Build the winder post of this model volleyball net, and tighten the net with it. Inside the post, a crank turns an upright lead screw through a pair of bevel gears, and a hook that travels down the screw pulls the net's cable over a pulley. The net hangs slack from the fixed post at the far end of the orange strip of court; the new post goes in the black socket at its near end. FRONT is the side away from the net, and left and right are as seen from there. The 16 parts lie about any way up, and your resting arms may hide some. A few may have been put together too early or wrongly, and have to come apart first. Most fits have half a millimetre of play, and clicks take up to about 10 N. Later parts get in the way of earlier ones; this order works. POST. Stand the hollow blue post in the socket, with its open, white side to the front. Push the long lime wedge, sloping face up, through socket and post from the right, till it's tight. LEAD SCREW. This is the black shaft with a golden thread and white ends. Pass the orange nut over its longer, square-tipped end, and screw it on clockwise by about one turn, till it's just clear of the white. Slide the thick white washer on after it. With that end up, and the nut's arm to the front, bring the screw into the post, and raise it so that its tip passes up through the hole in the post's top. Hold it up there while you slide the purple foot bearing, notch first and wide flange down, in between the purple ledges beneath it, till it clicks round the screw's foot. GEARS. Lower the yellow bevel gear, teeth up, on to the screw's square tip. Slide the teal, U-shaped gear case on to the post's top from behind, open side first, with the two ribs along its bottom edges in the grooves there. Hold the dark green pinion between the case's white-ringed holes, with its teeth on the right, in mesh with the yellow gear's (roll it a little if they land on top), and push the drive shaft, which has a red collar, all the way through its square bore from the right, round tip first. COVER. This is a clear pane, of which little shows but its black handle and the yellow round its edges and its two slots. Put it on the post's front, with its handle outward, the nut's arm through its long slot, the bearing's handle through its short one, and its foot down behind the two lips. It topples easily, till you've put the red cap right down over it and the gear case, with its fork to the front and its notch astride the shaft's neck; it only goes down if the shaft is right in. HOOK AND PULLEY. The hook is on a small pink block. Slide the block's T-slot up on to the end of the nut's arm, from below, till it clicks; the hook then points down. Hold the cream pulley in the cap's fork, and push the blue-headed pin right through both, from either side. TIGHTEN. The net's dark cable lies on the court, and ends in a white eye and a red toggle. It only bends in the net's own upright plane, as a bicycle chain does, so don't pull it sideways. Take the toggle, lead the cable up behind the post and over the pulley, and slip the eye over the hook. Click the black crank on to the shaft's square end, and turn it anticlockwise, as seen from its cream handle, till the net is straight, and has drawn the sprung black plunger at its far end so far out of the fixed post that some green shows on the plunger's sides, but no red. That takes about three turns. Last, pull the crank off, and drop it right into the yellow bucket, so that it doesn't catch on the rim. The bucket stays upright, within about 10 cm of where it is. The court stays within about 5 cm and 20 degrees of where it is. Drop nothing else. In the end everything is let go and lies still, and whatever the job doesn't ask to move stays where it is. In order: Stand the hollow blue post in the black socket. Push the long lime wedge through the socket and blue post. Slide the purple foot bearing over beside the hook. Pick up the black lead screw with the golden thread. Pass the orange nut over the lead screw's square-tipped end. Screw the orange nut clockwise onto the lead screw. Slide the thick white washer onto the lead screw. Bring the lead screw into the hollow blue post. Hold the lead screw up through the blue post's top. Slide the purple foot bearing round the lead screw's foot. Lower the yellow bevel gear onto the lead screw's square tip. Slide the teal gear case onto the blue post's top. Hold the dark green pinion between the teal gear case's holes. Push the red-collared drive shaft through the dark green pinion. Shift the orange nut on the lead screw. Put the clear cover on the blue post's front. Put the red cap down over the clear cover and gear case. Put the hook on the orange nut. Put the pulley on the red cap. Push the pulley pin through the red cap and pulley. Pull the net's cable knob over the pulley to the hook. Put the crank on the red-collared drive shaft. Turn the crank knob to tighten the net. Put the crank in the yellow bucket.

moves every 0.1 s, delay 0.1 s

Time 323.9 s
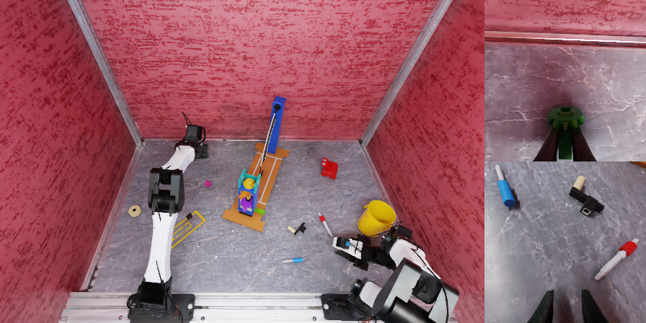C550 R587713327446573541530470591025 L450717444499579562600498504012

R495497495498499502500
R496498496
R497499498
hold
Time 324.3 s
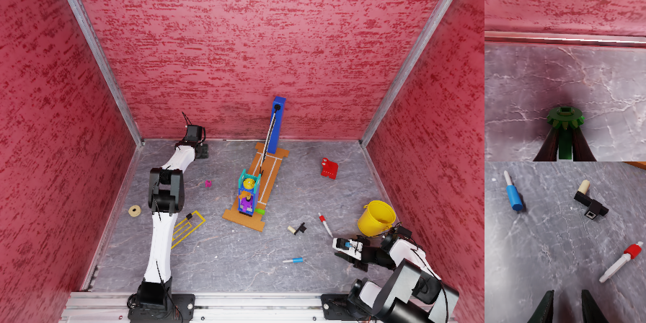C550 R586713326444573540529472592025 L450717444499579562600498504012

hold
hold
hold
R500498505496506500516
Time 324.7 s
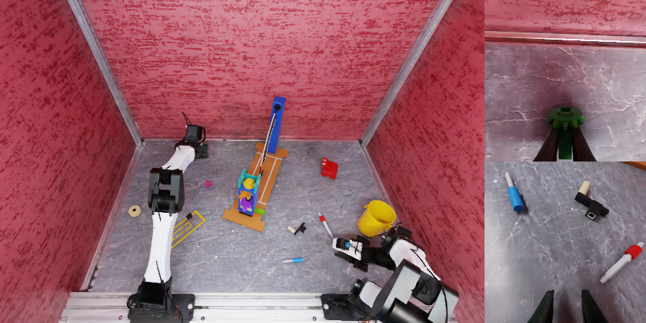C550 R586713325444573540529472592025 L450717444499579562600498504012

R499497510491512500516
R499495518487517498509
R503495525485522495500
R507496529484526492500
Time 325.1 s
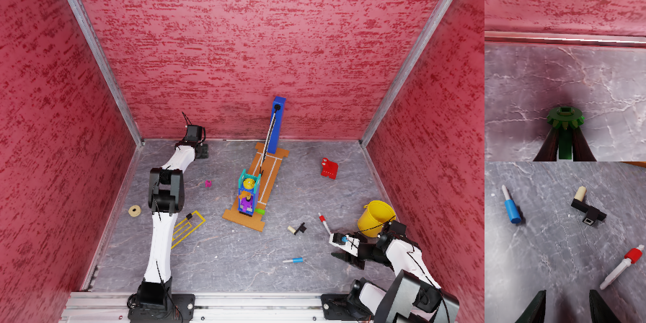C550 R583711328445575537534480592041 L450717444499579562600498504012

R510496532483529491500
R512496533483530489500
R513496535484531489500
R514497534484531489500
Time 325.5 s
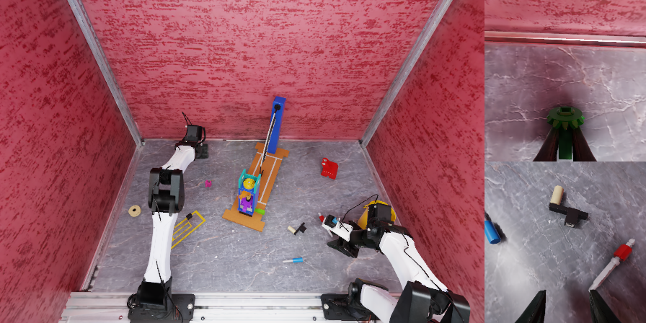C550 R581707336459586531552494585041 L450717444499579562600498504012

R513497533485531488500
R512496533486530488500
R511496531485529488500
R511497529485529488500
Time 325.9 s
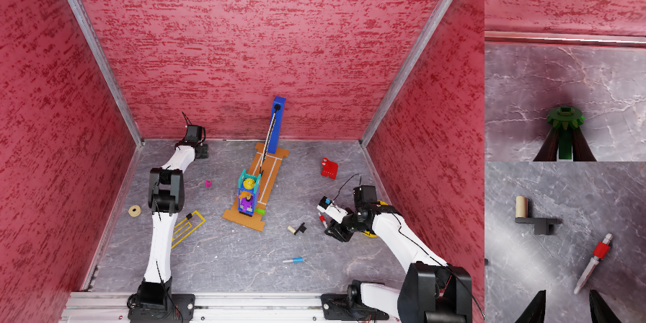C550 R581705344471592526568501573041 L450717444499579562600498504012

R511497528485528488500
R510497526485527488500
R509497525484527488500
R508505520486524489500
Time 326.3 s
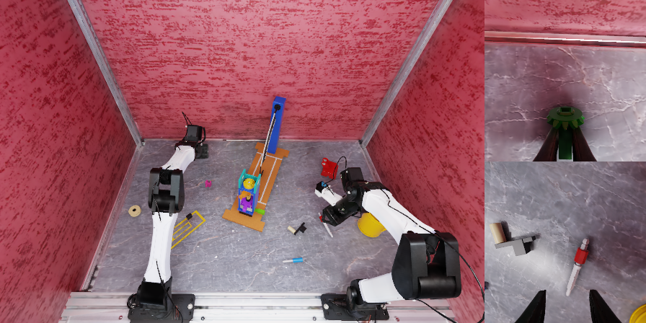C550 R581703355485598514585505553041 L450717444499579562600498504012

R508512514488520490500
R508517508491516491500
R508514507494512492500
R507512508498507493500
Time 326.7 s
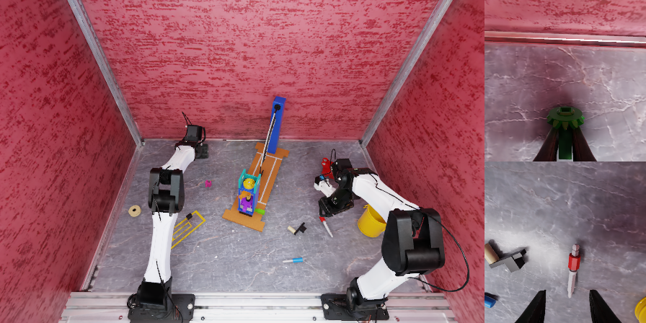C550 R581705357491600504592507539041 L450717444499579562600498504012

R506511508500504494500
R505512508501502495500
R505514508501502495500
R505516508502501496500
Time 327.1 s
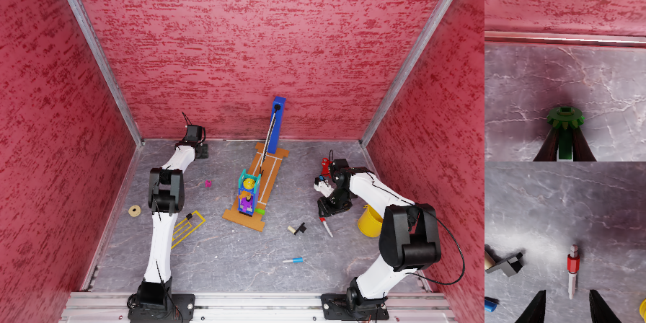C550 R581707357493600502593506535041 L450717444499579562600498504012

R505515508502501496500
R505513507502501496500
R505511507502501496500
R505510506502501495500
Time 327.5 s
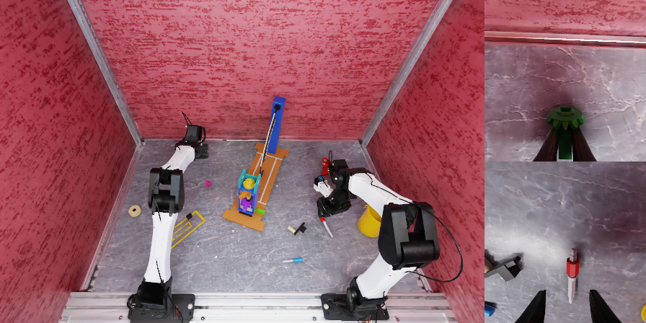C550 R581708358493600502594506535041 L450717444499579562600498504012

R505510505502501495500
R505510505501500496500
R505509504501500496500
R504505504
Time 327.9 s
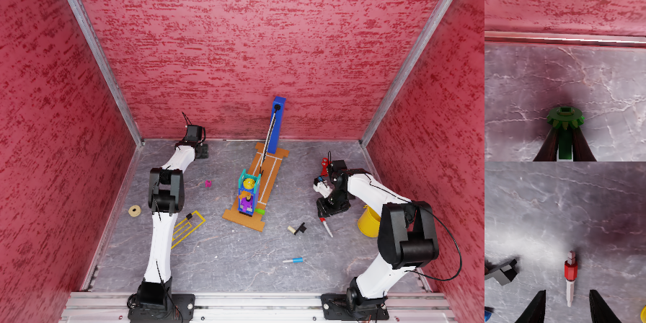C550 R582710359495600503594504535041 L450717444499579562600498504012

R503502502
hold
hold
hold
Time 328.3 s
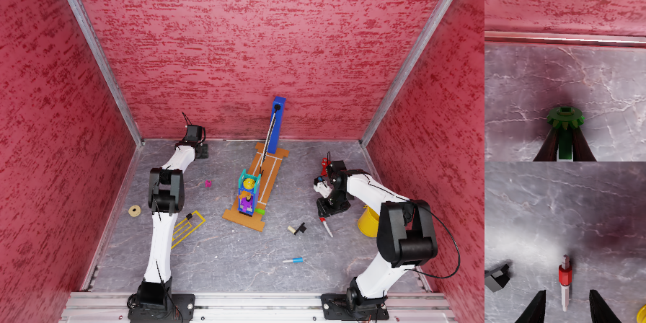C550 R583711360497600504594501535041 L450717444499579562600498504012

hold
R499504499493501498500
R498509500487501495500
R498514500482501492500
R499513499482502491500
